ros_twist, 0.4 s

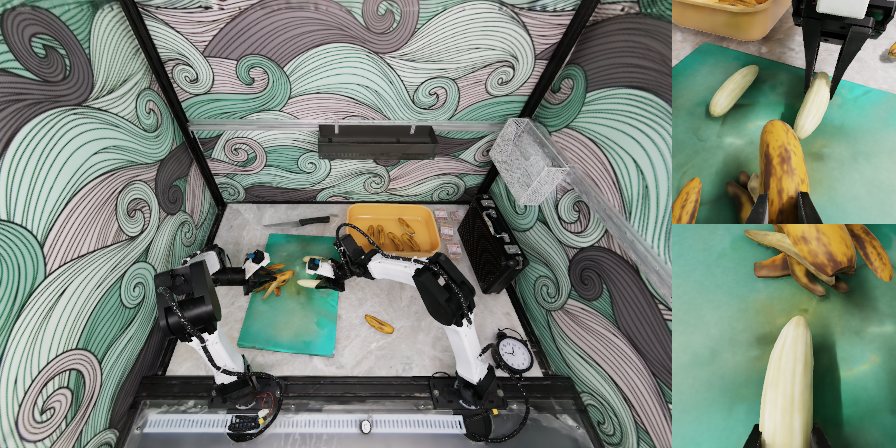R 320 118 49, -2 74 -67, 100 2 0, 24. L 319 269 97, 26 -84 -47, -95 -31 2, 15. Camera -134 62 892, 65 0 -76, 0 -100 0

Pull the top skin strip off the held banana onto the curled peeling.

right_twist: {linear: {x: 0.124, y: -0.014, z: -0.002}, angular: {x: 0.00, y: -0.03, z: -0.15}}
right_gripper: {position: 0.021}
left_twist: {linear: {x: 0.106, y: 0.061, z: -0.017}, angular: {x: 0.04, y: -0.03, z: 0.14}}
left_gripper: {position: 0.013}
